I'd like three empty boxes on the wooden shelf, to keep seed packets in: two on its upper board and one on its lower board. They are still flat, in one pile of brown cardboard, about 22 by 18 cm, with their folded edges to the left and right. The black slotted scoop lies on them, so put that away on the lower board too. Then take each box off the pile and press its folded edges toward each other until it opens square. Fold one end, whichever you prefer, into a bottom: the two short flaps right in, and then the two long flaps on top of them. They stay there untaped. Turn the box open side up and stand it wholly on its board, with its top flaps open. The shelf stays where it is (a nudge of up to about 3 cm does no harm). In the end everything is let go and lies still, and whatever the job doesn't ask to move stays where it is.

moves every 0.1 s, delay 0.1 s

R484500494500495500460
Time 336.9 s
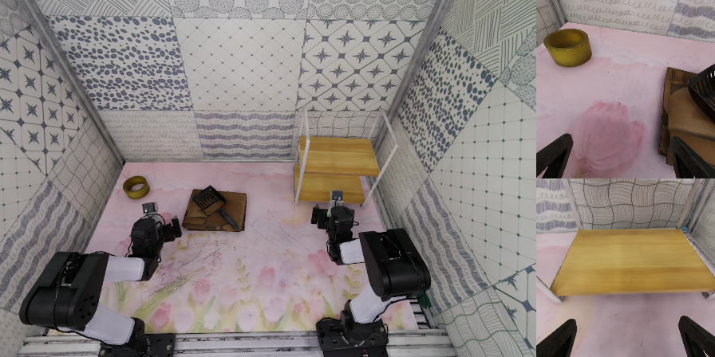C550 R564699389508539592600497492091 L413702376485545588598497519092

R467499488500490500460
R443496480500482501477
R428490475502478502500
R421488474503476502500
R420492474502476502500
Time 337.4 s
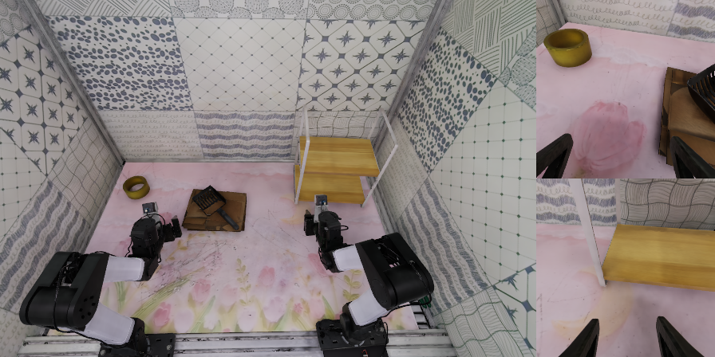C550 R545698383489539591599498513050 L413702376485545588598497519092

R420497477502477502500
R420498481503477503500
R417501487503478504500
R414500492504478505500
R412500494504478505500
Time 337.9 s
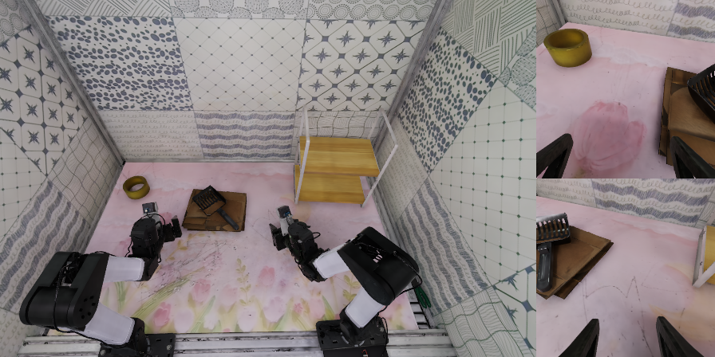C550 R511702373458540581589498546050 L413702376485545588598497519092

R413504494503478504500
R428503497503482504500
R443501499503486503500
R467497500503492503500
R482494501503496502500
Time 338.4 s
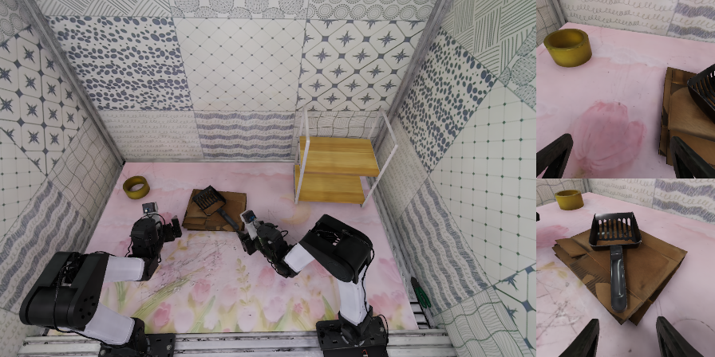C550 R484707371440539569576500565050 L413702376485545588598497519092

R492494501503498502500
R494494502503499502500
R494494502502499502500
R494495502
R495496501
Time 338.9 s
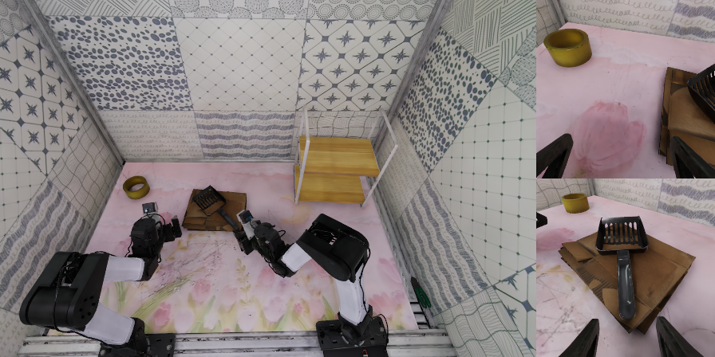C550 R481706371437538568574501567050 L413702376485545588598497519092

R496497500
R498499500
hold
hold
hold
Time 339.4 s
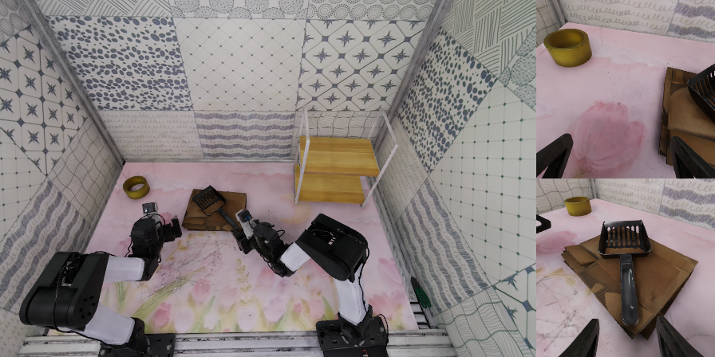C550 R480705371436536568573501568050 L413702376485545588598497519092

hold
R494509509501497500500
R488519518501494500500
R483523523500495500500
R483520523
R485508516
R489503511
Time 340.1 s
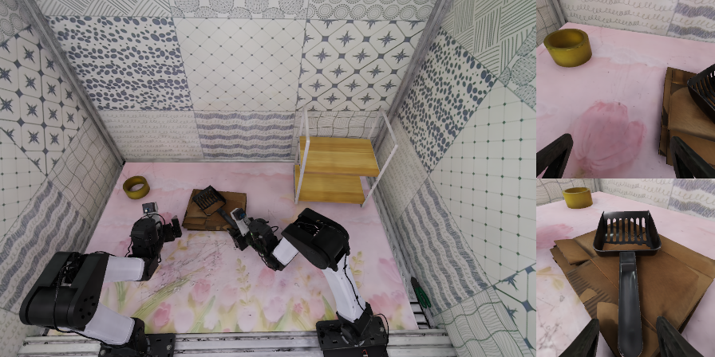C550 R474713378433537565570501571050 L413702376485545588598497519092

R497501505500500500493
R501500502500500499493
R502500501500500499482
R502501501500500499482
R502501501500501499482
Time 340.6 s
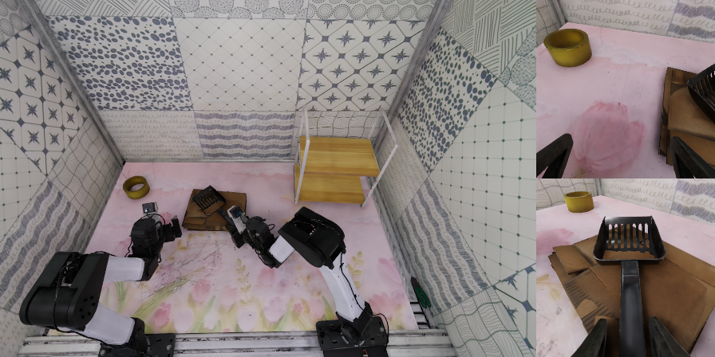C550 R471713379433535565569500572033 L413702376485545588598497519092

R503501502499501500482
R503501502499501500484
R503500502499501500486
R501501500499500500491
R501501500499500500491
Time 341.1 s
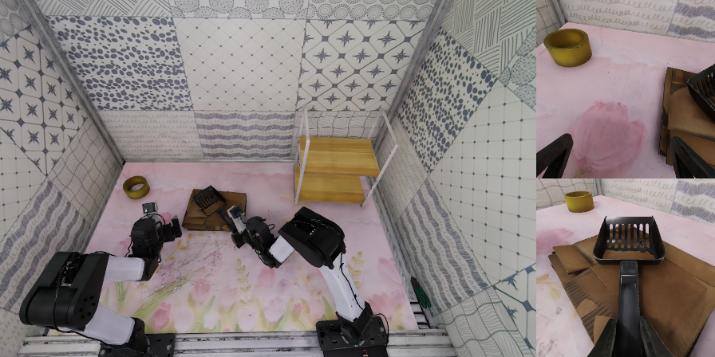C550 R471713379432535565569500572020 L413702376485545588598497519092

R502497498498500498491
R504493496497500497490
R505475495498500498490
R507459494500500500490
R506462496
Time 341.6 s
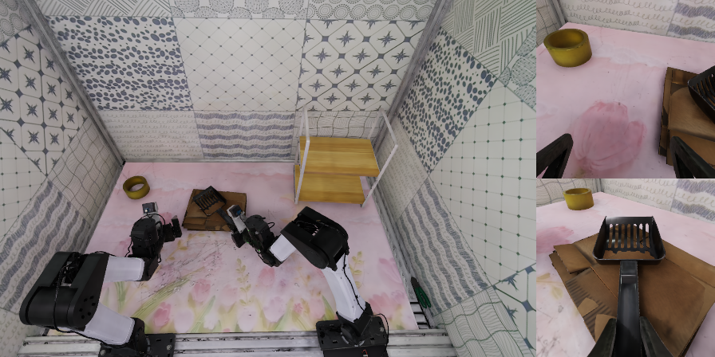C550 R472710379433538564569500572020 L413702376485545588598497519092

R504475497
R504494497
R504503496
R504500497
R503498497
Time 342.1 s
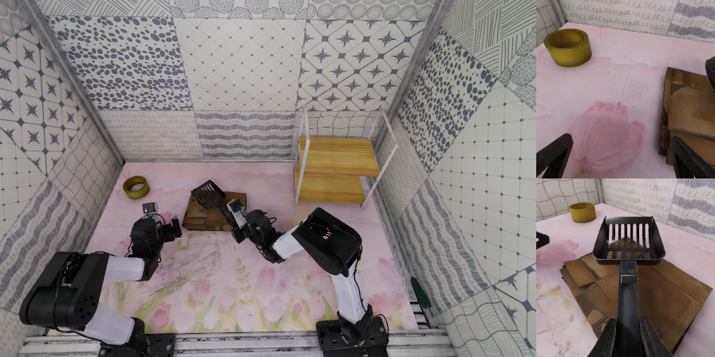C550 R472703379433536565569500572019 L413702376485545588598497519092

R502497498
R501494499
R500493500
R500493500
R499496500
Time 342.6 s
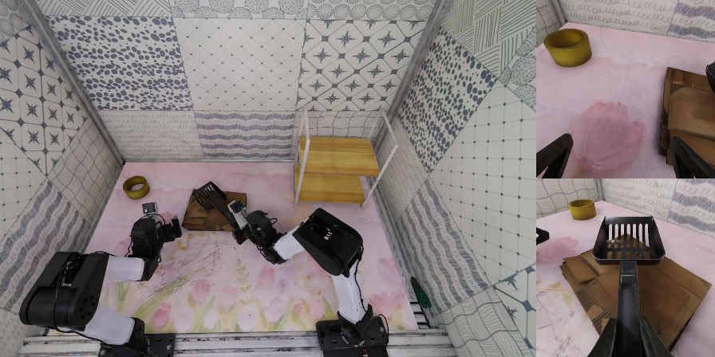C550 R473703378433537564569500572019 L413702376485545588598497519092

hold
hold
hold
R514492499500500500490
R528485496499500499490
R553476496499503499490
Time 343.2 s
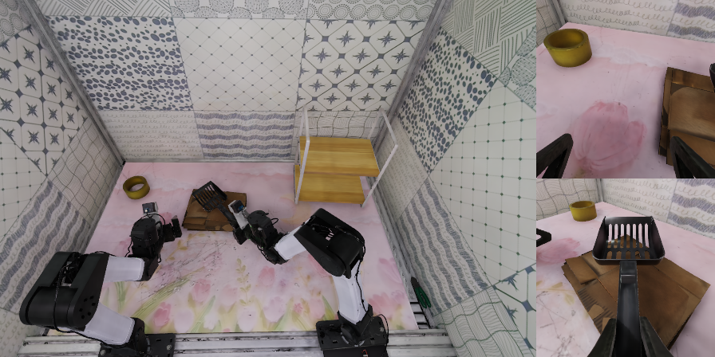C550 R475702377433537564569500572019 L413702376485545588598497519092

R568470498500506499490
R580480497499510498490
R583492495498512497490
R581507480495513496490 L506504500496506501460
R578515466493513495490 L512508500492512502460
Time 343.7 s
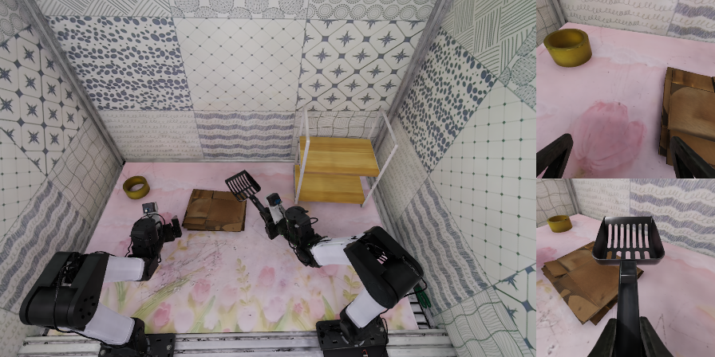C550 R506689377443534575579500561019 L413702376485545588598497518083

R566519451492512495490 L517506503489517504460
R557520446491511495490 L519500507489521504460
R549522450491510495490 L518493510490522505460
R547525456490511495490 L518492510490522505477
R547518471493510497490 L519495508489523505495
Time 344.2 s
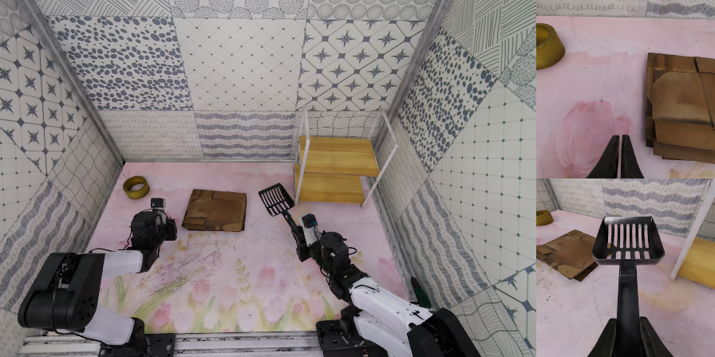C550 R531688358453534582587500550019 L418703378500555584600501499002

R548511482497509499490 L519497506489523505500
R558506505501512498490 L517499505488523504500
R561505521503512497490 L518502505488523504500
R563511530500514496490 L518507505487523504500
R560507534503514497490 L518510503487523505500
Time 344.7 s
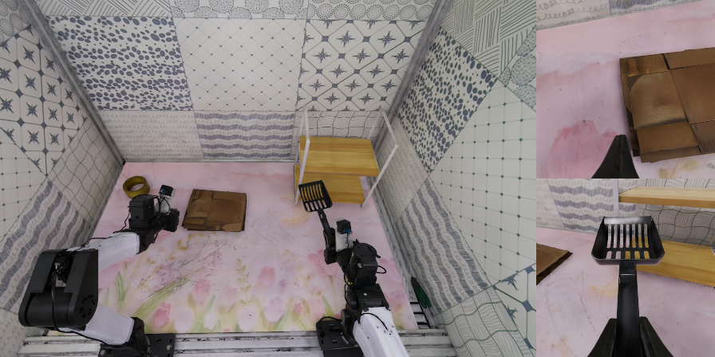C550 R558688358478530593597499524019 L424699383518562576596505474000

R548500538506510498490 L518512502486523505500
R542492543509508497490 L517512503487523504500
R538490555510509497490 L517513503487523504500
R539487566511512496490 L517516501487523504500
R534497578508513497490 L517517501487522504500
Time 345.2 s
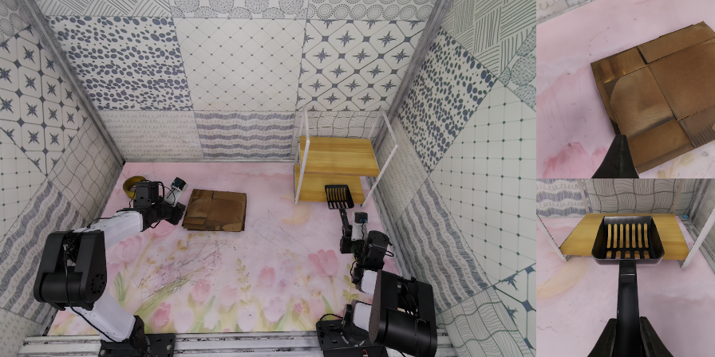C550 R577700371493540591600502507019 L430701388531573561586505450000

R528508582505514499490 L517517502488522503500
R517510580504510499490 L515514505491518502500
R511511573504507500490 L513510506493514501500
R509509553503505500490 L511507501495509500500
R507510537502504500490 L509504497496507499500
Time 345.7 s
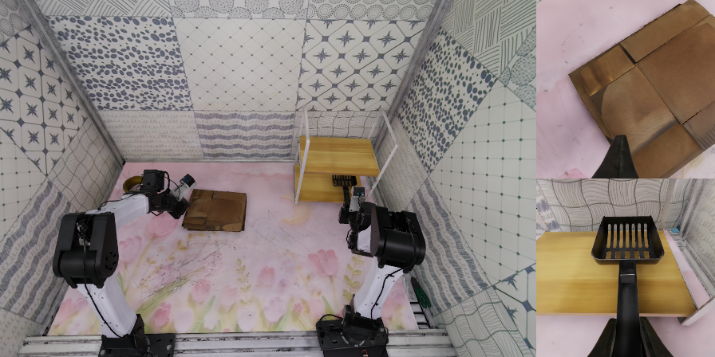C550 R585705401503537593600500497019 L433705393537579548575504435000

R504512523 L507503495497505499500
R503514520 L506503496497504499500
R502512514 L506502497498503499500
R502509510 L506502498498503498500
R501507506 L505502498498503498500
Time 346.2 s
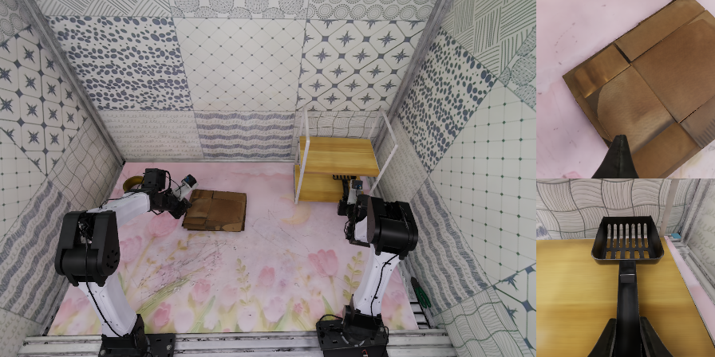C550 R586707409504536593600500495019 L434705393538580545573503432000

R501506505 L504502499
R500506505 L502501499
R500506505
R500506504
R501504502
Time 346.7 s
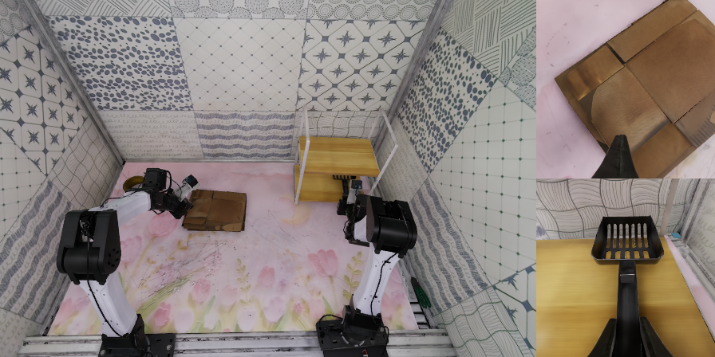C550 R586708410505536593600500495019 L435706392541581543572501430000

R501502501
hold
hold
hold
hold
R500500500499499500527 L501510500
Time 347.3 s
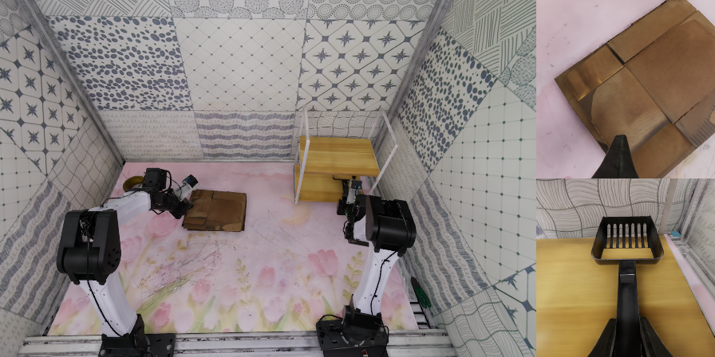C550 R586709411506536593600500494019 L435706392541580543572501430000

R500501500499499500527 L503521500498500501500
R500501500499499500519 L503525500
R500503498 L502527498
R499501486 L499524498
R497500475 L498523498
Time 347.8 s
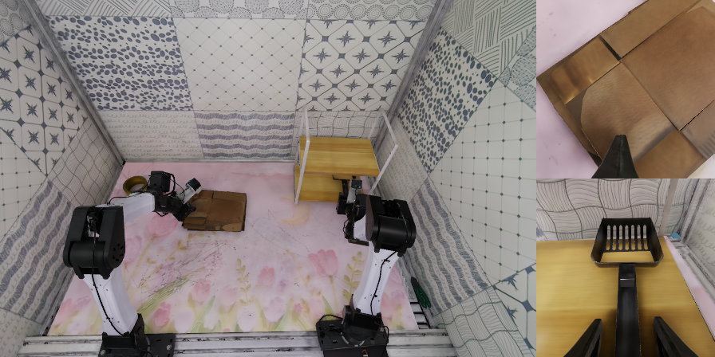C550 R586708411506535593600500494045 L436712392541581541571499430000

R495493452 L498519497
R494483437499499500500 L497515495
R478488439488501506524 L497511494
R461493451480502511524 L497511493
R440495467476501514513 L497511492
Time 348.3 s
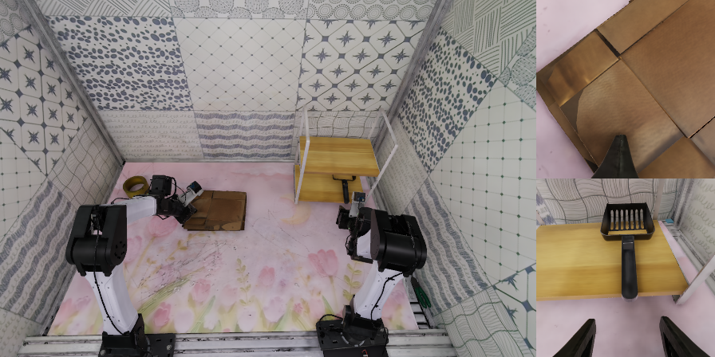C550 R583704393505540591600503493063 L437715393542580543571501429000

R429505468471500516500 L496510492498498501500
R428509472470501516500 L496511491498498501500
R429503475471502516500 L496511491497498501500
R427502477473502516500 L496510491497498502500
R427502478474501516500 L496510491496498502500
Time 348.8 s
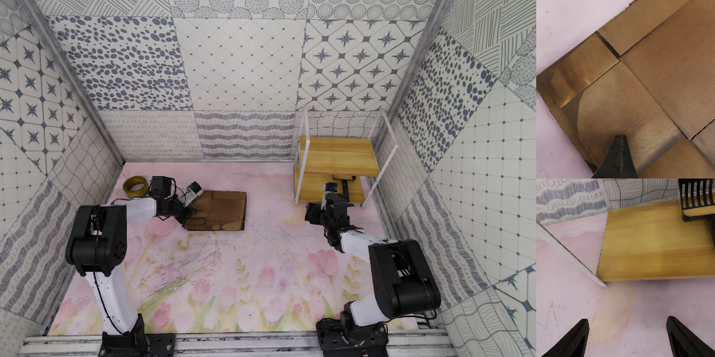C550 R548697388486559579598521501069 L437715393542579544571502429000

R426506480475501515500 L496510491496498502500
R424513483474500515500 L496510491496498502500
R423520486473498514500 L496510491496498502500
R422521491473497515500 L496510491496498502500
R424521501474496514500 L496510491496498502500
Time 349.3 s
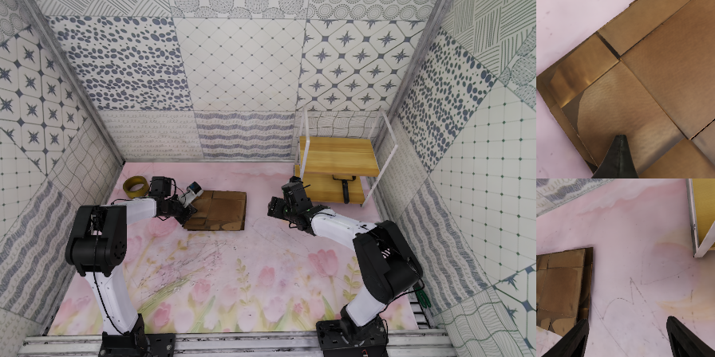C550 R513696386467573560591541501069 L437715393542579545571502429000

R424522508476495514500 L496510491495498502500
R440519512481496511500 L496510491495498502500
R454517512486497508500 L496510491495498502500
R474516505491499504500 L496510491495498502500
R484517501494499502500 L496510491495498502500
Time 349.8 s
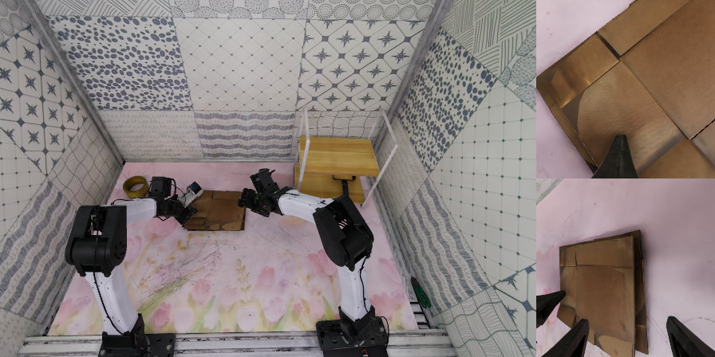C550 R486703394453577543584554495069 L437716393542579545571502429000

R491519494495499500500 L497509491495498502500
R492517495496499500500 L497509491496499501500
R491512496 L497509492496499501500
R490508497 L497509492496499501500
R489504498 L497508492496499501500
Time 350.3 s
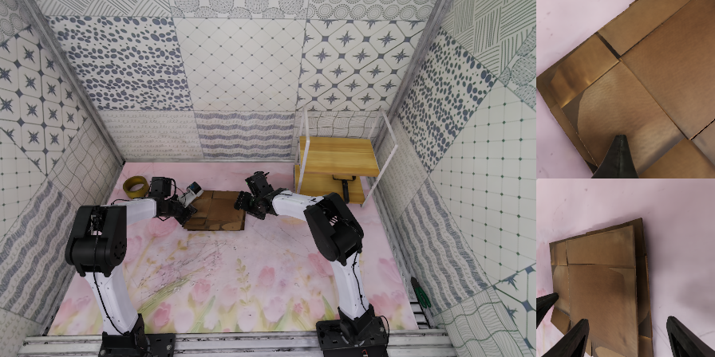C550 R483709393452578540584554493069 L437716393542579545571502429000

R488503499 L497508492496499501500
R491502499 L497508492496499501500
R495502499 L497508492496499501500
R498503498 L497508492496499501500
R499503499 L497508492496499501500
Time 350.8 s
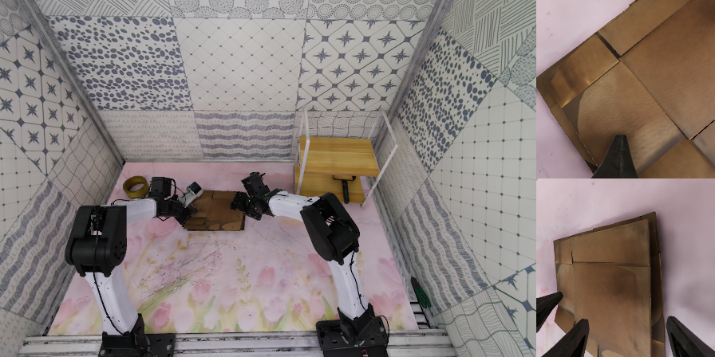C550 R480709393451578539583556494069 L437716393542579545571502429000

R499503499 L498508492496499501500
R499503499 L498508492496499501500
R500503498 L497508492496499501500
R500503497 L497508492496499501500
R500502497 L497508492496499501500
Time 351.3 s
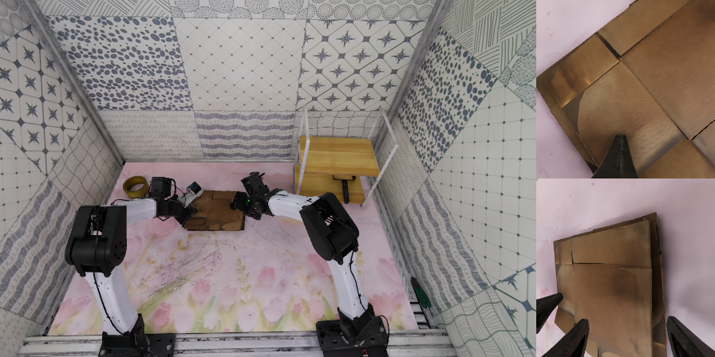C550 R479709393451578539583556494069 L437716393542579545571502429000

R501502498 L497508492495499501500
R501502499 L497508492496499501500
R501502499 L497508492496499501500
L498508492496499501500
L498508492496499501500
L497508492496499501500
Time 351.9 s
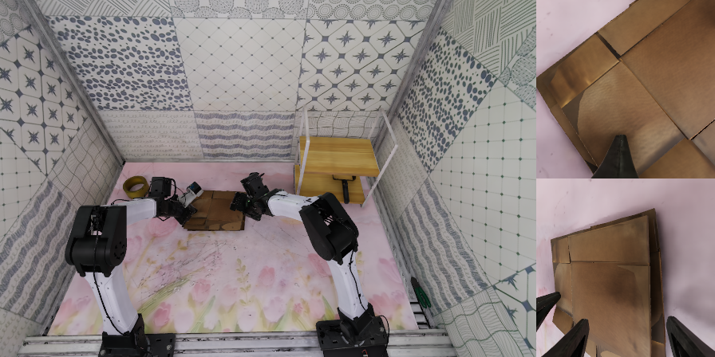C550 R479710393451578538583555493069 L437716393542579545571502429000

R499500500500501499500 L497508492496499501507
R498500500 L497508492495499501500
R496500501 L497508492496499501500
R495500501 L497508492496499501500
R496500502 L497508492496499501500
R496500502 L497508492496499501500
R496500502 L498508492496499501500
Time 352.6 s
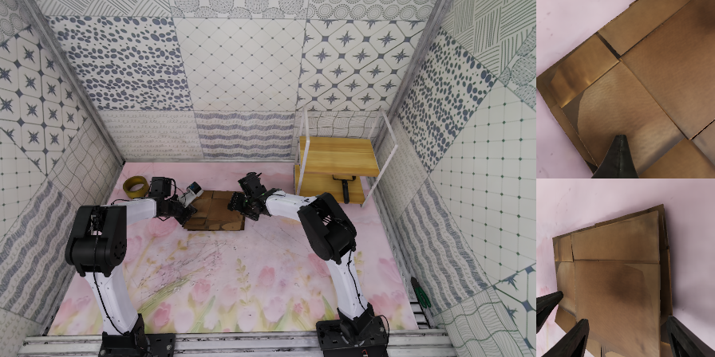C550 R477710392451579538583555493069 L437716393542579545571502429000

R496501502 L498508492496499501500
R496501502 L497508492496499501500
R496501502 L497508492496499501500
R496501502 L497508492495499501500
R495500502 L497508492496499501500
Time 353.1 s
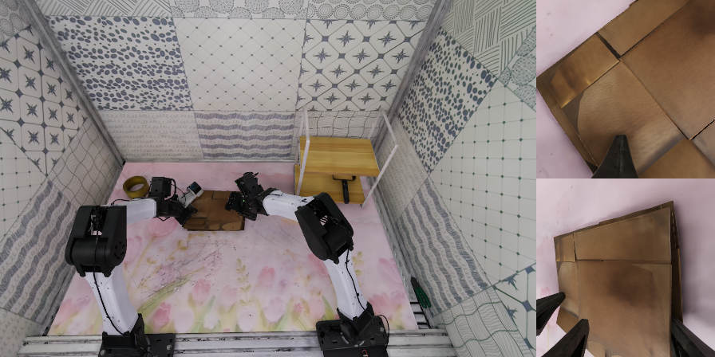C550 R475710392451579538583555493069 L437716393542578545571503429000

R494499502 L497505494496499501500
R493498502 L498501496496499501500
R491496502501500503500 L498496497496499501500
R490494502501499505500 L498491498496499501500
R487490501501497511500 L497488498496499501500
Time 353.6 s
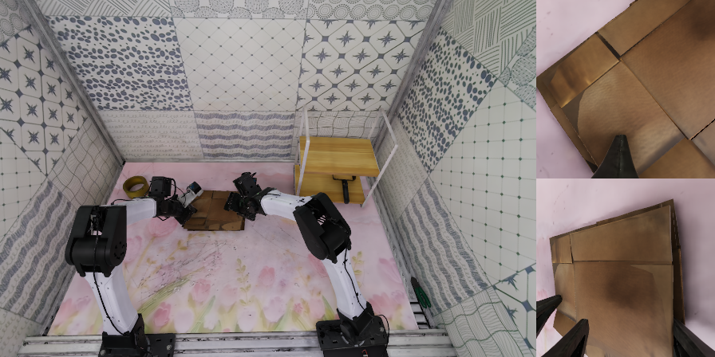C550 R474711393453580538584553492069 L437715393542579545571502430000

R486487501500496516500 L496486499497499501500
R485485500499495520500 L495486500
R485482499498494522500 L495486500
R484479498498492523500 L495490501
R482475497499491524500 L495493501
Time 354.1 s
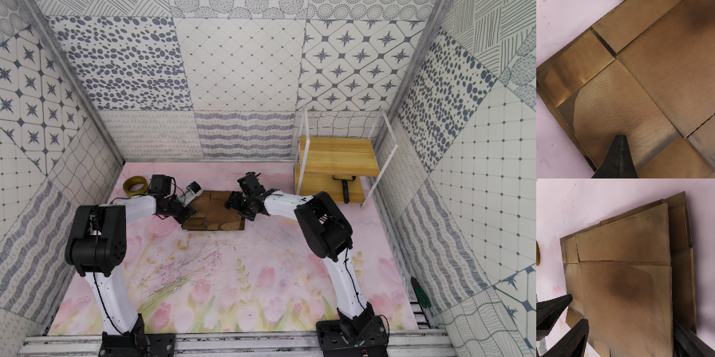C550 R473710393443575534577563491069 L435715392540582541572500430000

R481472496500491525500 L497501501
R481469495501490525500 L498510500
R481467495502489527495 L499510501
R481463495503488528495 L498509502
R480464494504487531494 L497509502
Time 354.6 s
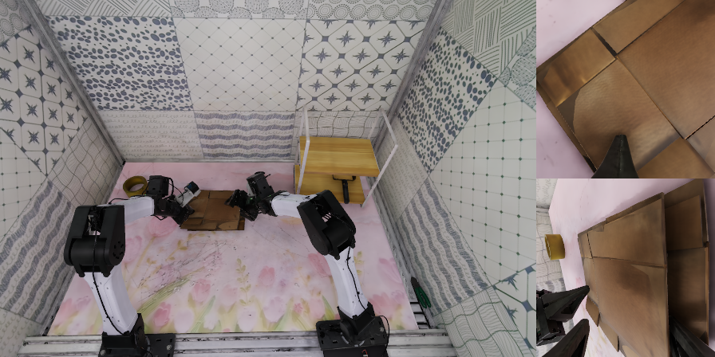C550 R472709393428563528563577489067 L434715393541581543572500431000

R481466493505485532494 L497509501
R482474493505486532494 L499510500
R483480493506487530494 L501510499
R483488490505489525494 L502510498
R485492489504491520494 L503510497497502500500
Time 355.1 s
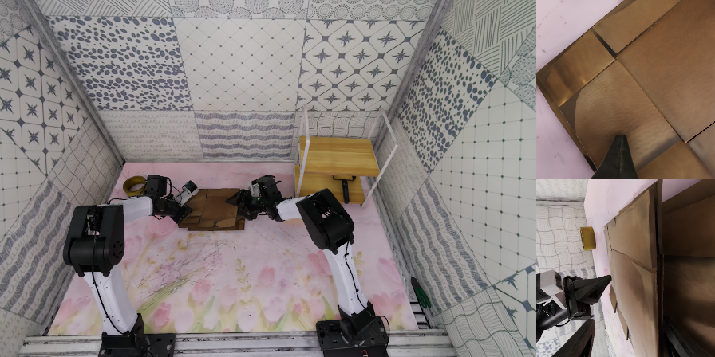C550 R470707394411541522540591491057 L432715394540580545573502432000

R489489490505493514494 L503509497497502500500
R490486492505495510494 L503505498497502500500
R490485493505496508494 L502500498
R491485493505496507494 L502495498
R492485493505496506494 L502492498
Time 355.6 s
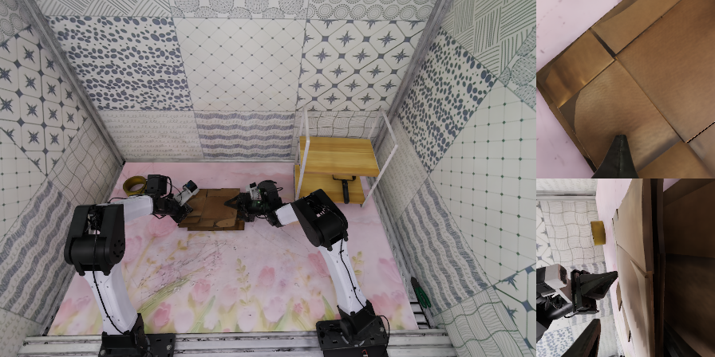C550 R468709393407531519530595492047 L432715394540581544572502431000

R493485493505496505494 L503488499
R493486493505496504494 L503486500
R494486494505496504494 L503484501
R494486494505496504494 L503481502
R496485496505497504494 L503478504
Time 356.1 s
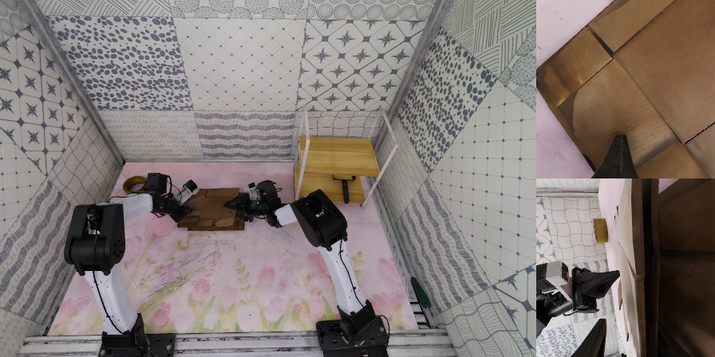C550 R467708392406530518529595492036 L432715393539582541572500431000

R496485497505497504494 L503478505503501499500
R497486497505498504494 L503478505504501499500
R497485497505498504494 L503479507505501499500
R497486497505498504494 L503479507506501499500
R497486497505498504494 L503479508506501499500
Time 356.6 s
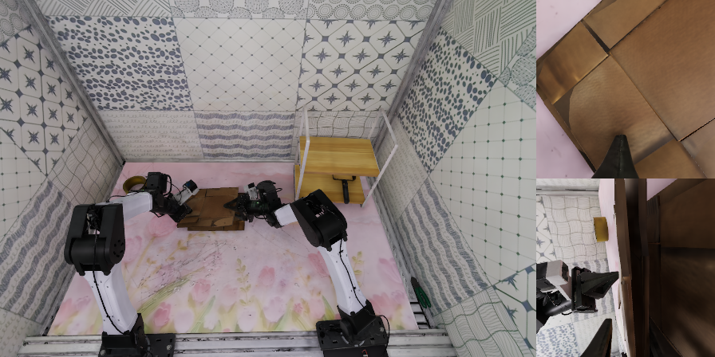C550 R467708392406530518529596492026 L432715392539584538572497431000

R497487497504498503494 L503479507506501499500
R497489497503498502494 L503480507505501499500
R498491497502499501494 L503481507505500499500
R500493499501499501494 L502483507505500499500
R502494501501500500494 L500486507505500499500
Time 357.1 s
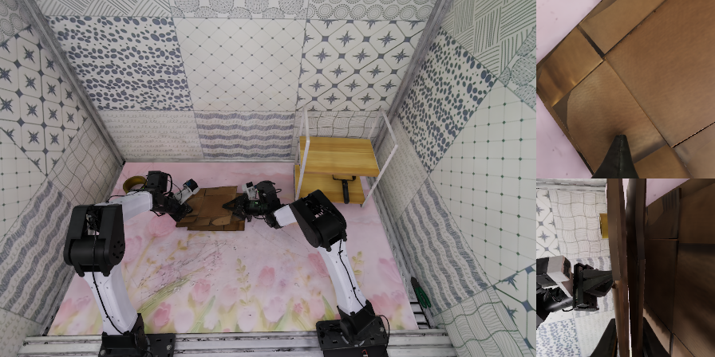C550 R465706391405526516526596496016 L433713392540583538572498430000

R503494503501501500495 L499491506504500499500
R503495503501501500495 L499496505
R503498503500501500495 L499499504
R502502502500501499495 L499499503
R501503501500500499495 L499500502
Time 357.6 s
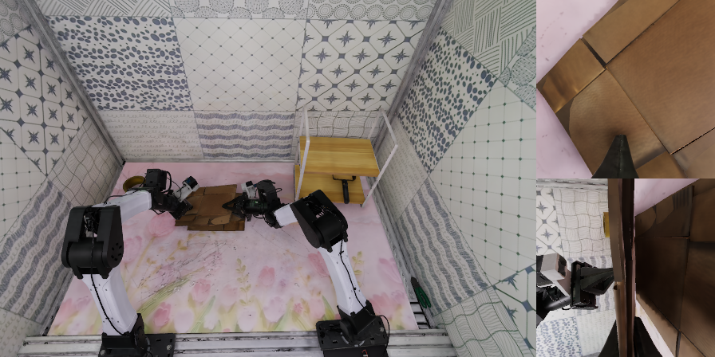C550 R465704391405525516525597497008 L434710393541582541571500430000

R501502500500500499495
R501502501500500499507
R500502500
hold
hold
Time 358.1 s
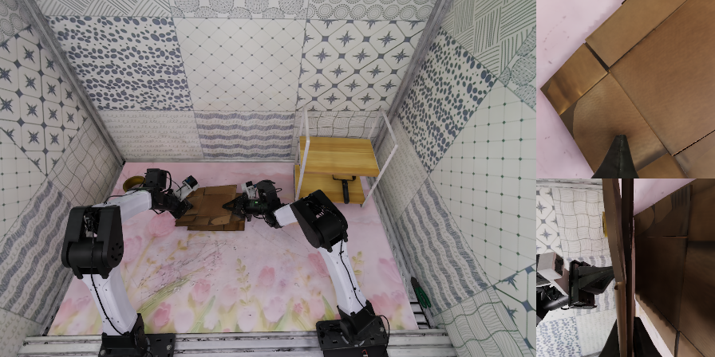C550 R465704391405526516526597497007 L434709394541581542571500430000

R508501499 L505496497
R515500498500499500500 L511490494
R522504498 L509493494
R524507500500500501500 L507498494
R518510500 L502508494
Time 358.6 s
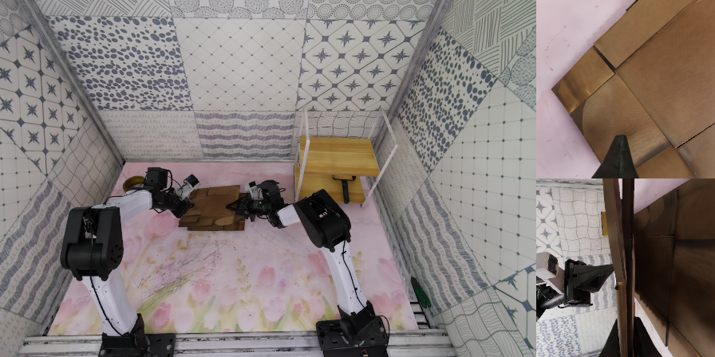C550 R469704390405526516526596498008 L435707394542580543570502429000

R512511499500501500500 L500517494497499501500
R507510496497501495522 L500523494497499501500
R505509494494501491522 L500528494496499501500
R506507498494505480540 L500532493496499501500
R507503502497509471531 L500536493495499501500
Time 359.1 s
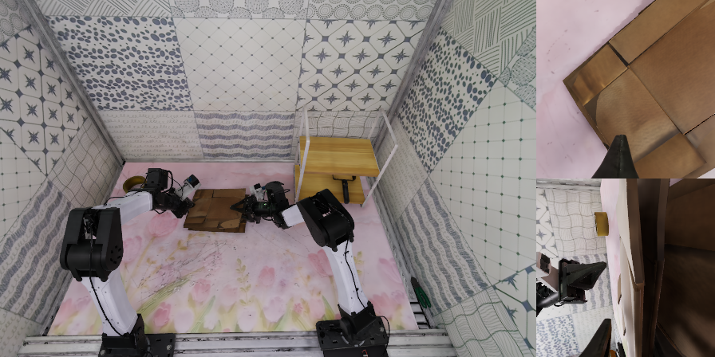C550 R474707389406531516531595495035 L436707395542579545570503429000

R508501508501512467528 L499536492494499501500
R506503507504512466513 L500534493494499501500
R510514505504512465506 L499528491495499501500
R514524505503513464500 L499525489495499501500
R516524505504512466500 L499524488495499501500
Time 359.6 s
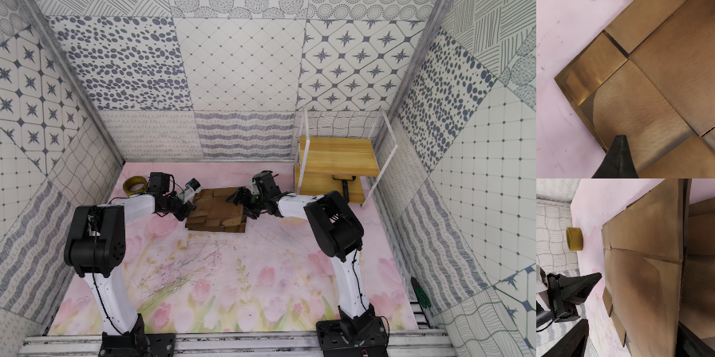C550 R474703392425559528561579495069 L436712395542579545570503429000

R515519506506511469500 L499521490495499501500
R510513505506508476500 L499519491495499501500
R507509505505505482500 L499518491495499501500
R509508505503504488500 L499518491495499501500
R512509505502503493500 L499518491495499501500
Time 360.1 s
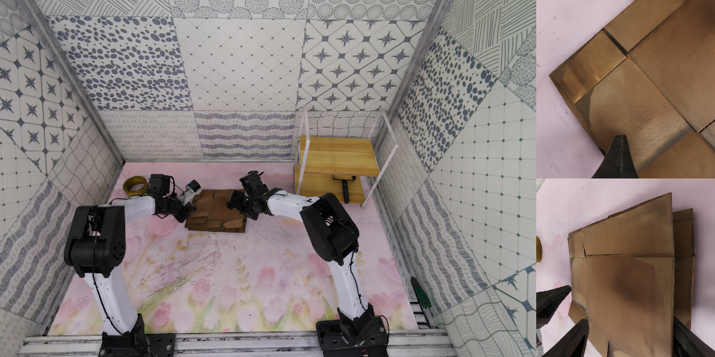C550 R476707392447576537580559494069 L436714394542579545570503429000

R511509504501503495500 L499517492495499501500
R510509502500503497500 L499514494496499501500
R508508501500503497500 L499510495497499501500
R506507501499503498500 L499509495497499501500
R505504502 L499509495497499501500
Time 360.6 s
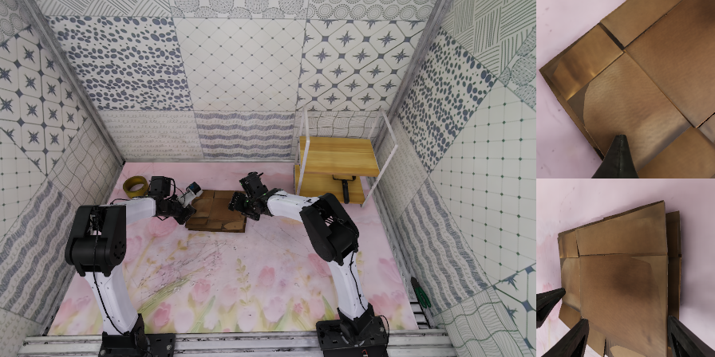C550 R478708391450578538583556495069 L436716393542580544570502429000

R504503502 L499509495496499501500
R504503502 L499508495496499501500
R504503502 L499508495497500500500
R504503502 L499507495497500500500
R504503502 L500507495497500500500
